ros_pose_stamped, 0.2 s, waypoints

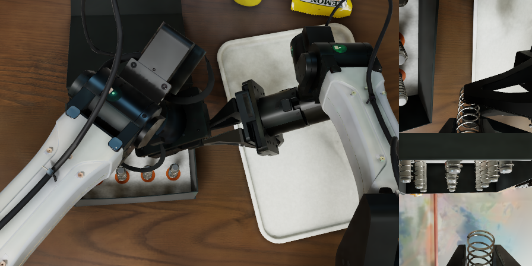R 338 -89 145, -18 85 -49, -98 -19 2, 16. L 334 -67 169, 8 -48 -87, 18 -86 49, 14. Camera 158 1 872, 24 -10 -96, 0 -99 11
right_pose: {position: {x: 0.3377, y: -0.0887, z: 0.1445}, orientation: {x: -0.664, y: 0.553, z: 0.394, w: 0.313}}
right_gripper: {position: 0.0165}
left_pose: {position: {x: 0.3335, y: -0.0668, z: 0.1686}, orientation: {x: 0.963, y: 0.098, z: 0.014, w: 0.251}}
left_gripper: {position: 0.0139}

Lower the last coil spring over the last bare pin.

right_pose: {position: {x: 0.3394, y: -0.0994, z: 0.1493}, orientation: {x: -0.665, y: 0.551, z: 0.394, w: 0.315}}
right_gripper: {position: 0.0295}
left_pose: {position: {x: 0.3351, y: -0.0660, z: 0.1687}, orientation: {x: 0.964, y: 0.098, z: 0.016, w: 0.248}}
left_gripper: {position: 0.0000}
